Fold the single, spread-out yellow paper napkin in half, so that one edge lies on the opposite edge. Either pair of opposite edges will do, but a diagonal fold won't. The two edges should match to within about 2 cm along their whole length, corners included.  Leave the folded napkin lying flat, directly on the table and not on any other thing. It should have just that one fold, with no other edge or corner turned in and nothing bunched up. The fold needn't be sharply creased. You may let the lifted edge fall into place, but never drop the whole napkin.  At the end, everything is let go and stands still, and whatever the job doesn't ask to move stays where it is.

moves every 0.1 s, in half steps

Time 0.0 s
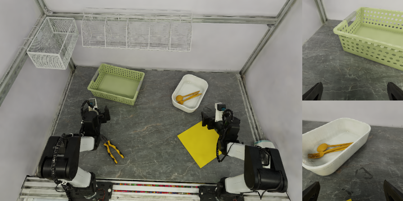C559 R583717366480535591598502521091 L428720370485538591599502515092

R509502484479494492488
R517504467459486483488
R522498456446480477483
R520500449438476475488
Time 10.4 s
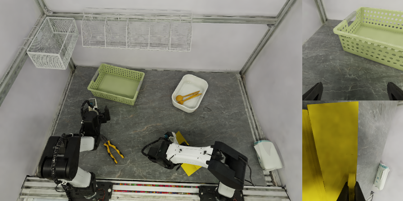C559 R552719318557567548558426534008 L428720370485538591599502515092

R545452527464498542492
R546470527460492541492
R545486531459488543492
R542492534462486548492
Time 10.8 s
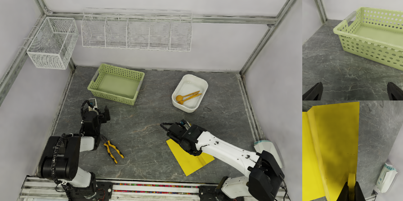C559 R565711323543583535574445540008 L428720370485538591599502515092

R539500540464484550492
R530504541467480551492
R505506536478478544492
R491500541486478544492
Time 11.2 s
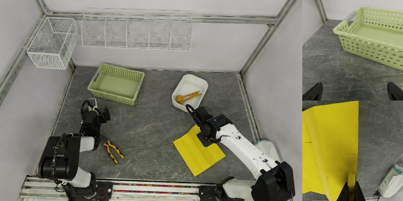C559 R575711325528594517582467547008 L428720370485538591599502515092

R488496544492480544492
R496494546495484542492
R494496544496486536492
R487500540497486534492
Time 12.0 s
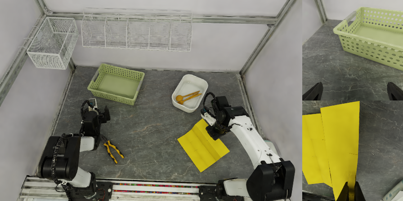C559 R581711330505600507586492551008 L428720370485538591599502515092

R491498535499492527492
R489498532502492523492
R486498529505492520492
R483498524506492516492
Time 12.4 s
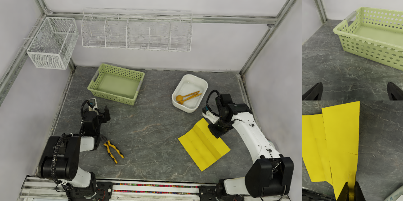C559 R581711331500600504585498552008 L428720370485538591599502515092

R483496524508494515492
R485496525509496513492
R484496527509496513492
R487498525509496511492
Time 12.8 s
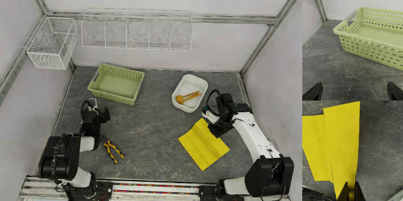C559 R580711332497600504584501554008 L428720370485538591599502515092

R490498522508498508492
R494500515505498504492
R498500508
hold
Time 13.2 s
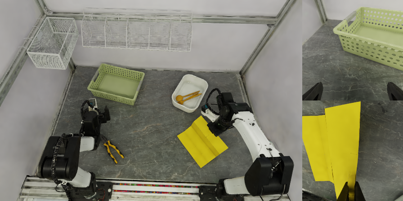C559 R579711334494600507584502555008 L428720370485538591599502515092

hold
hold
hold
hold
R506486500491502512492
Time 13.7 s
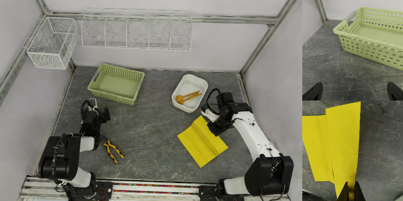C559 R579711334493600507584502555008 L428720370485538591599502515092

R512472503481502524492
R512466503476502535492
R505470491470498544492
R492482475467494545492
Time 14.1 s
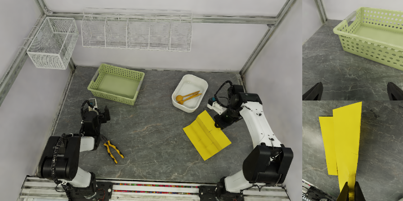C559 R583706339479598500584518551008 L428720370485538591599502515092

R485488471467492545492
R479492469475492532492
R479492469482494522492
R481492472488496513492
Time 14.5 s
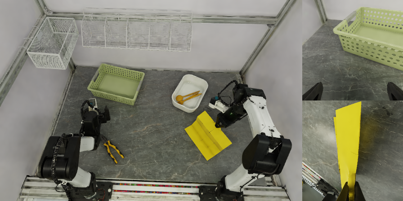C559 R583706338467594491580533550008 L428720370485538591599502515092

R485494477491498510492
R489494480492498506492
R491496481492498506492
R494496484495500505492
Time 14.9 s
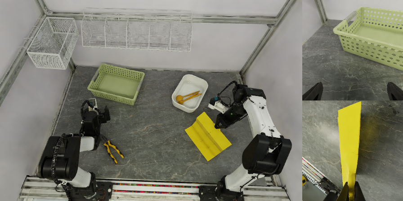C559 R582705336465593489578536550008 L428720370485538591599502515092

R494498490
R498500493
R499500496
hold
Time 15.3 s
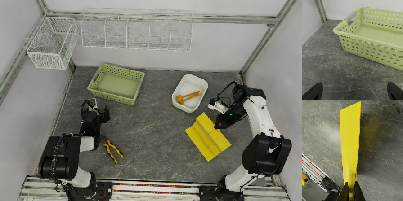C559 R581705336463592488578538550008 L428720370485538591599502515092

hold
R499504496508500486492
R500508494516498473492
R499510498526498459492
R498508506532500451492
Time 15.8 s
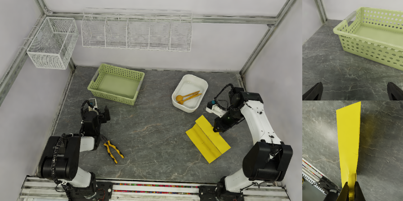C559 R579706332472596491580528553008 L428720370485538591599502515092

R503512513536504445492
R507516519538506444492
R510518523540508445492
R510516525542510445492
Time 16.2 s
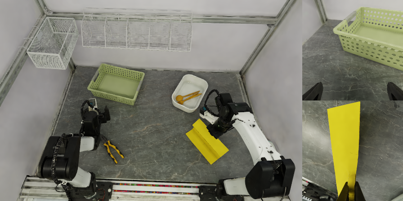C559 R577709329495600503581502558008 L428720370485538591599502515092

R505514526544510444492
R501510527546512444492
R498508524548512445492
R497506526552514448492
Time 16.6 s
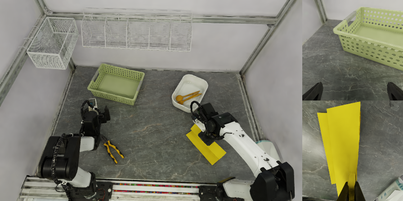C559 R574713327517598514577478560008 L428720370485538591599502515092

R494502523553514448492
R490498522555514449492
R485496519555512449492
R483502516555512449492
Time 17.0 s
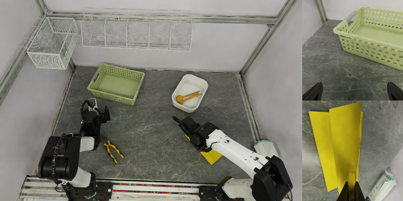C559 R569716325541585532566448554008 L428720370485538591599502515092

R480504511555512449492
R479502507555512451492
R481504503552510454492
R479502502550506460492
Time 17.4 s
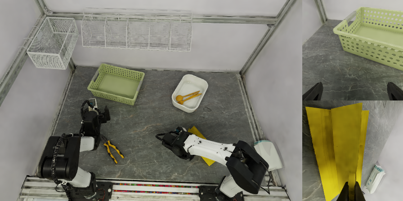C559 R565721322562567541551426544008 L428720370485538591599502515092

R472502505545504471492
R465504505541500478492
R466506503534500489492
R470508502526498495492
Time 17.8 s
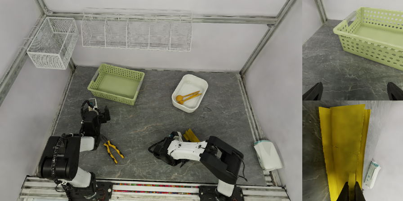C559 R561725320569555547543417534008 L428720370485538591599502515092

R474506503519498499492
R479504507515496500492
R480508505510496501492
R481510503508496502492
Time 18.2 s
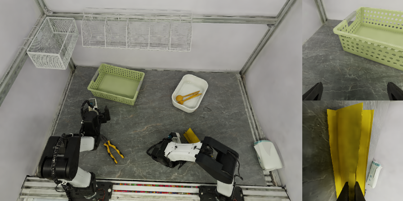C559 R559726319569554548544416532008 L428720370485538591599502515092

R479514502505496504492
R477516502505496505492
R477516502506496508492
R474516503504494507492
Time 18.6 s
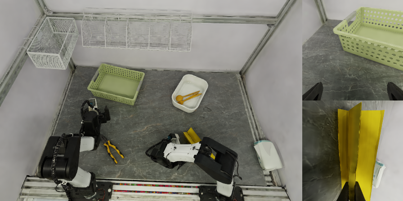C559 R558728318567557547547418532008 L428720370485538591599502515092

R478512504505494504492
R484508506506494502492
R485504508506494500492
R487502509507494498492
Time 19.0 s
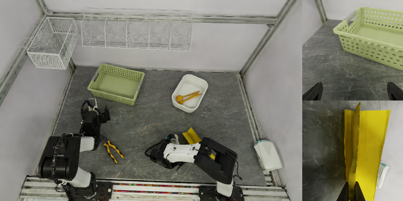C559 R557729317566559546549419533008 L428720370485538591599502515092

R489500509507494498492
R489500509509494498492
R489498509509494498492
R491496510509494498492
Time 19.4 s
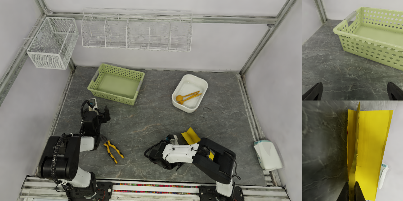C559 R556730317566559547548419534008 L428720370485538591599502515092

R495496511506496500492
R498496508
R501496504
hold
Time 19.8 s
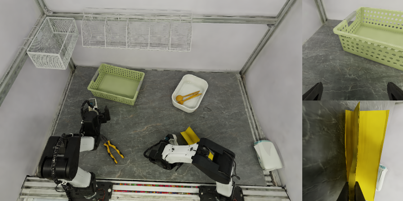C559 R555730319565557550547418532008 L428720370485538591599502515092

hold
hold
hold
R509484505502502501492
R516470511
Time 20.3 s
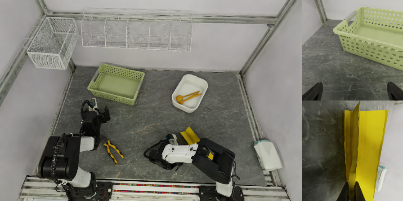C559 R555730319565557550547418532008 L428720370485538591599502515092

R523460515
R529452516
R535454516
R540460513496498491492
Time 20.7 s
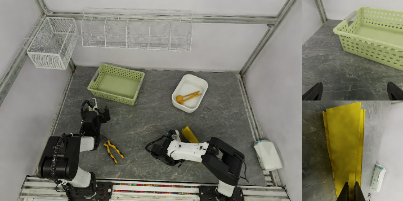C559 R557724322564558551551419529008 L428720370485538591599502515092

R542472513497498489492
R541480511497496489492
R531486508496496491492
R525492509497496495492
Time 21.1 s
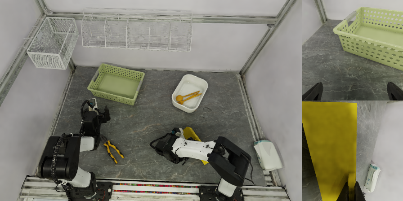C559 R562721324566555550547417529008 L428720370485538591599502515092

R518498509
R520502510
R516502509
R514504510
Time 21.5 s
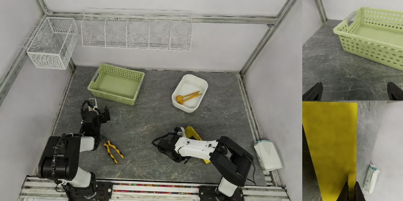C559 R565722325567555550546417530008 L428720370485538591599502515092

R514506510
R512506508
R509502506
R505498504
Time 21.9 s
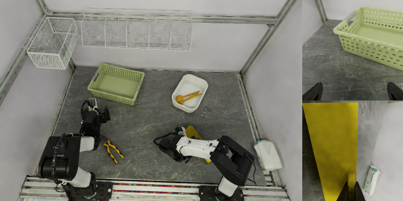C559 R566723326567555550546417531008 L428720370485538591599502515092

R503496503
R506496502
R506496502
R506496502
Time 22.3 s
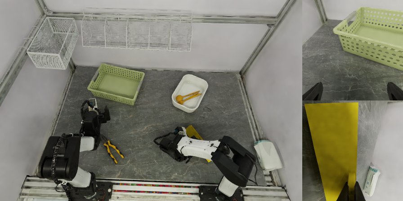C559 R567723326566555551546417531008 L428720370485538591599502515092

hold
hold
hold
hold
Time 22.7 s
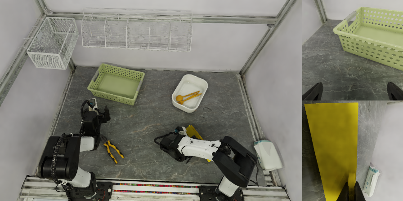C559 R567723326566555551546417531008 L428720370485538591599502515092

R506480502496500507492
R513458506492500512492
R522446512488500520492
R527450514482498520492
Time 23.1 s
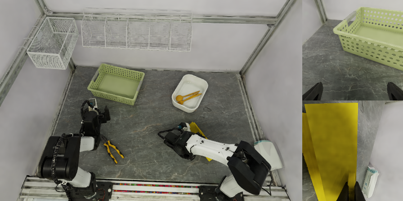C559 R569717328563558551551419529008 L428720370485538591599502515092

R533466517476496518492
R531476523476494518492
R527490530481492516492
R524500535486490515492
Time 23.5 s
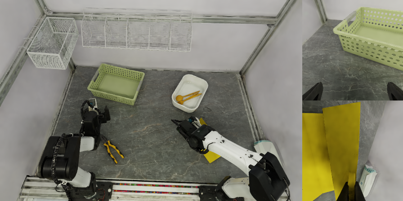C559 R579710331560566545557425534008 L428720370485538591599502515092

R505506528491490512492
R503518526495490505492
R504524524500490500492
R504524522502494499492
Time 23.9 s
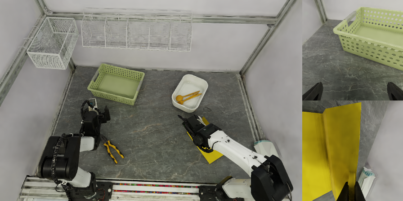C559 R583711333559568544556427538008 L428720370485538591599502515092

R502522521508496494492
R496516524515496490492
R499520520516496486492
R495516519511498489492
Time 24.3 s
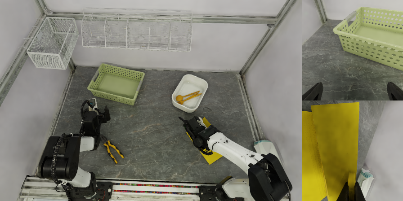C559 R586715334563562546551422536008 L428720370485538591599502515092

R489514518514498487492
R483512516516498486492
R483518510517498484492
R486518506517500484492
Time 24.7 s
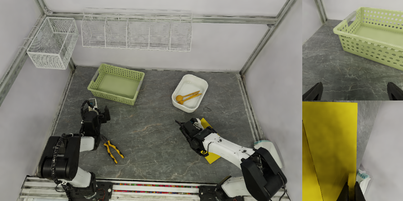C559 R585717335568555550543416534008 L428720370485538591599502515092

R490510508515500490492
R490504508514500495492
R492502508510500501492
R490502508508500502492
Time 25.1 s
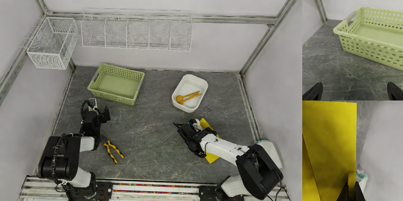C559 R585717336570550551540413530008 L428720370485538591599502515092

R490504508506500502492
R490506506
R490506506
R493504504
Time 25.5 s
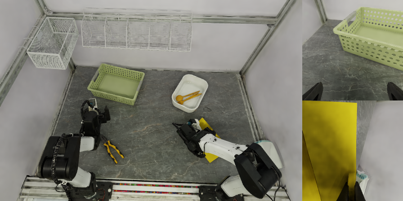C559 R584718336570549552540413529008 L428720370485538591599502515092

R495500503
R497498503
hold
hold
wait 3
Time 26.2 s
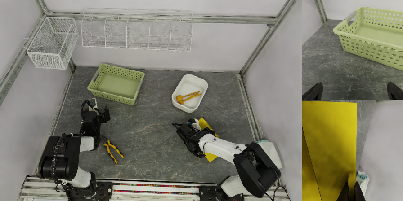C559 R584718336569549553541413528008 L428720370485538591599502515092

hold
hold
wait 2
R491506494506500487492
R482510489513498475492
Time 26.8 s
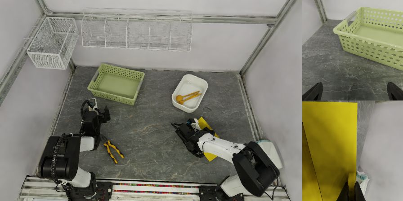C559 R583718337570548553540412527008 L428720370485538591599502515092

R474516481516500471492
R478510475519502476492
R476502473516504488492
R477498469511506497492
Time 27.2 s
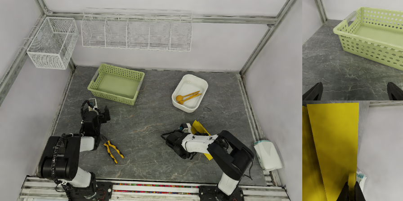C559 R575722334573535558528406522008 L428720370485538591599502515092

R475500464504506501492
R476506458497506503492
R476512452490506506492
R477514448486508506492
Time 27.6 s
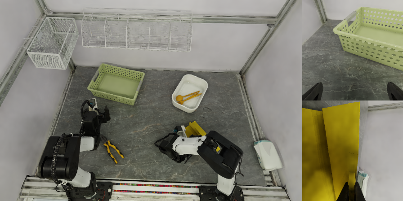C559 R568723331571536561531407519008 L428720370485538591599502515092

R477516448483510508492
R476516450481510509492
R482516452479510509492
R488516453479510509492
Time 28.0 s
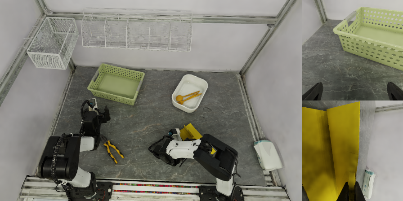C559 R560724327568543560538410522008 L428720370485538591599502515092

R491518456479510507492
R495518457480510505492
R501514465483508502492
R505514466484508500492
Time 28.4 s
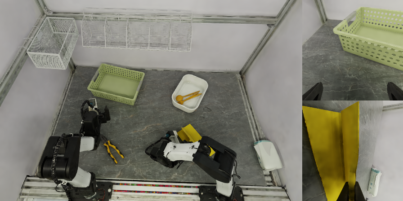C559 R556726324565549558543413525008 L428720370485538591599502515092

R506512469484508500492
R504512470484506500492
R507510473484506498492
R509510474484506498492
